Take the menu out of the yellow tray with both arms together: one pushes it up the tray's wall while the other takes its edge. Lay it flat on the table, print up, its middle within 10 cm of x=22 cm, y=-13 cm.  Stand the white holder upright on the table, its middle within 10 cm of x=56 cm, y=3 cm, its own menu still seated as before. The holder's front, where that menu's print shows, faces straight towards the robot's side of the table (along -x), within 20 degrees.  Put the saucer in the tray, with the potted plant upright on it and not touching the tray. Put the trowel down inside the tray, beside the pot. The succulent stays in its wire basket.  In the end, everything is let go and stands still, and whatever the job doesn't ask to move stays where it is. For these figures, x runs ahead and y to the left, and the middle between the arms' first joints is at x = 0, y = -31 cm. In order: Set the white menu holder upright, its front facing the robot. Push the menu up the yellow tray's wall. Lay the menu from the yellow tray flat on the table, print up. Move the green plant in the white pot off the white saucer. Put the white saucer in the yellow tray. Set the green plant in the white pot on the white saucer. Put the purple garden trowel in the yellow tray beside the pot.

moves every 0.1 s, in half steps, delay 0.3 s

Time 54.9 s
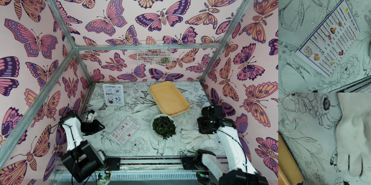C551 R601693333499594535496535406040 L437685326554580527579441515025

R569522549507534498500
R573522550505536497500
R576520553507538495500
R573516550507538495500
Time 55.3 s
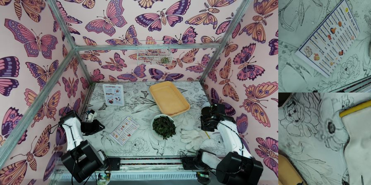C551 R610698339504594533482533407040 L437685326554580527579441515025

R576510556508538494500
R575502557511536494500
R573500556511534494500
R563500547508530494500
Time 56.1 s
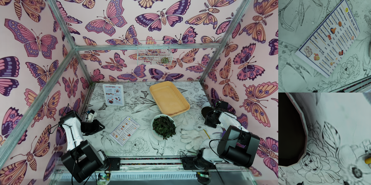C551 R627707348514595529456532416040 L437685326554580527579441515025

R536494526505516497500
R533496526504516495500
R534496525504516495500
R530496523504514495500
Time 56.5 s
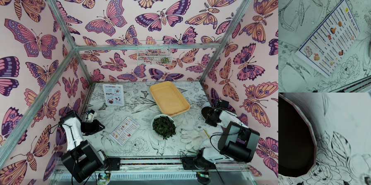C551 R630708350516595528451532419040 L437685326554580527579441515025

R525494519505512497500
R522490517505510497500
R521490516505508497500
R518490516505508497500
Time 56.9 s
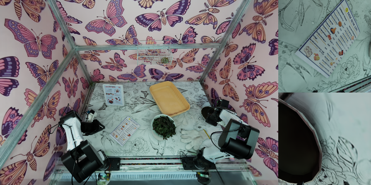C551 R632709351517595527448532421040 L437685326554580527579441515025

R518490516504506495500
R515492513503506497500
R510496506
R504500501
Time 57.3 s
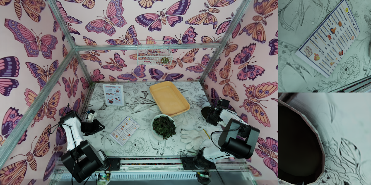C551 R633708352519594528447534422040 L437685326554580527579441515025

hold
hold
hold
R502520501
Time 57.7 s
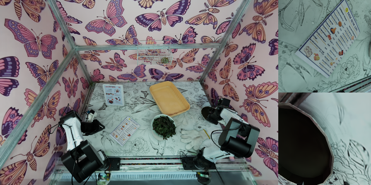C551 R635707353520594529446535423040 L437685326554580527579441515025

R504538501
R504546501
R501548498
R500542497500498500484
R500536500501498498484
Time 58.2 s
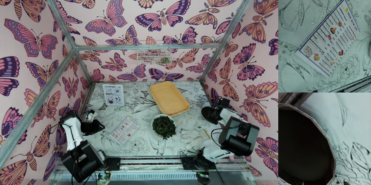C551 R636710354520594528445535424040 L437685326554580527579441515025

R500534500500498500491
R500532500
R500524497
R497516495
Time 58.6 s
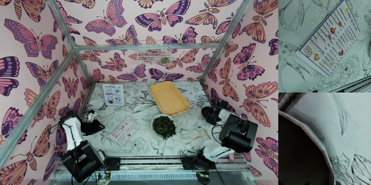C551 R636715355520594529445535424025 L437685326554580527579441515025

R494512492
R492512491
R492512491499496502476
R492512488499496502476
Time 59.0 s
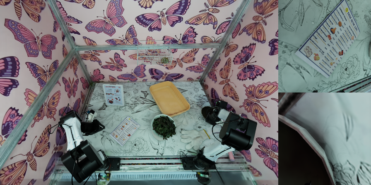C551 R637717356521593529445536425025 L437685326554580527579441515025

R492510491499496502492
R491510489
R489508488495498503500
R489508488495498503500
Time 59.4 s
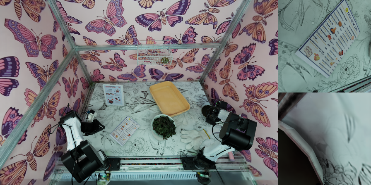C551 R638717356521593531445537425002 L437685326554580527579441515025

R489482488495498503499
R489454488
R492412491500498500499
R499374502505500497499
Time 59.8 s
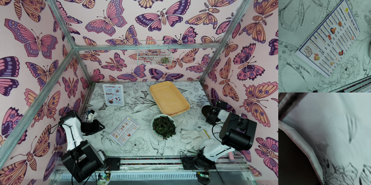C551 R638717356522593531446538425002 L437685326554580527579441515025

R507358514512500492499
R510358519515500492499
R507402514511500494499
R502442510505500497499
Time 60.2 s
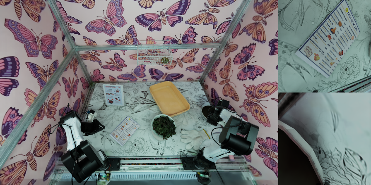C551 R636706353520594528446535423002 L437685326554580527579441515025

R502466510505500497499
R507468514508502497499
R511466520511502494499
R512464523512502492499
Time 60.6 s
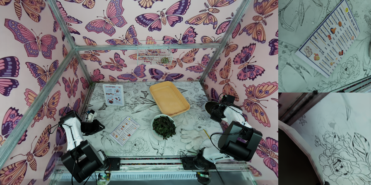C551 R635698352520594528446535423002 L437685326554580527579441515025

R512466523512502492499
R511472518511502494499
R508480512508502497499
R505490507
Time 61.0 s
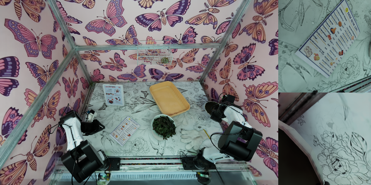C551 R636696353521593529447536423002 L437685326554580527579441515025

R503496505
hold
hold
hold
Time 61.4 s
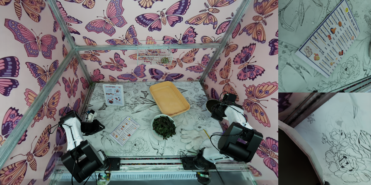C551 R637694354522592532447539425002 L437685326554580527579441515025

hold
hold
R473498513500494500499
R445494527500486500499
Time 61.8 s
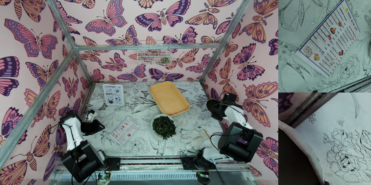C551 R637694355523592533447540425002 L437685326554580527579441515025

R445494527500486500499
R442490527498486499499
R440490527497488500499
R428490531496484499499
R445496518494488500499
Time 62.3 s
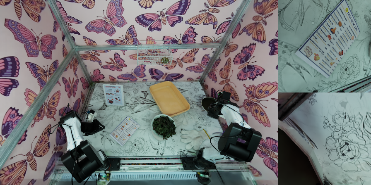C551 R629693360520591536453541422002 L437685326554580527579441515025

R447502515493490499499
R443508517492488501499
R430506526492484501499
R446510519492488501499
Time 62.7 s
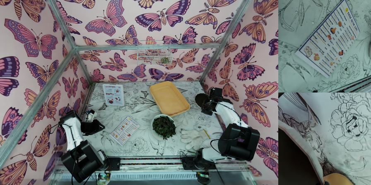C551 R619689365517590539460543419002 L437685326554580527579441515025

R449514519490490499499
R446516519489488498499
R433514529489484498499
R446516519489488498499
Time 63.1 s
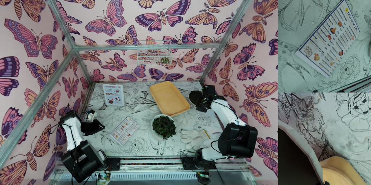C551 R609687370513590542467544416002 L437685326554580527579441515025

R449516519489488498499
R446518519489488498499
R433516529490484496499
R447520518489488498499
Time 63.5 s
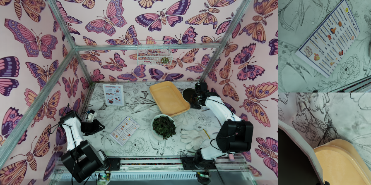C551 R598686376509590542475543413002 L437685326554580527579441515025

R449524519490488496499
R449530522490486496499
R439532534490484496499
R449532525490486496499
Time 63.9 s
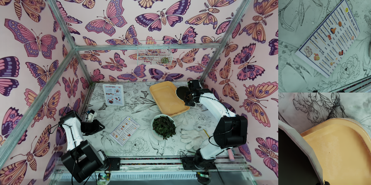C551 R587685381506590543483543412002 L437685326554580527579441515025

R452536527490486496499
R450540530490484496499
R439546543491480495499
R449544528491482495499
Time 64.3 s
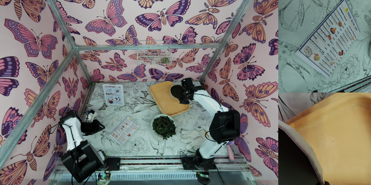C551 R578687386503590543490543410002 L437685326554580527579441515025

R452550527491482495499
R453550536493480496499
R441556550495476496499
R451552535494480498499
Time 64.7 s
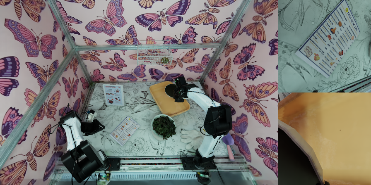C551 R570691392500591542496542409002 L437685326554580527579441515025

R459570523493482496499
R467580519494484498499
R465592525494482498499
R470608516494484498499
